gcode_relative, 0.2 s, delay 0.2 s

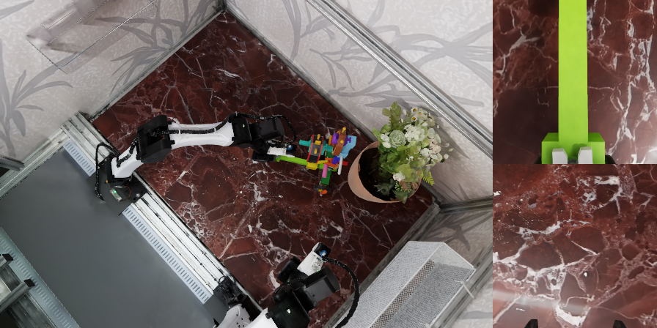R 231 -325 215, 41 7 -91, 16 -99 0, 46. L 441 -24 56, 26 -43 -87, -85 -53 1, 34. Camera 179 -152 1166, 15 15 -98, 71 -70 0

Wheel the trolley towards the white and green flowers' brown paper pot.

T1 G91 G1 X0.0 Y0.0 Z0.0 A0.0 B0.0 C0.0 S45.7
T2 G91 G1 X0.4 Y-0.5 Z0.1 A-0.1 B-0.1 C0.2 S53.9
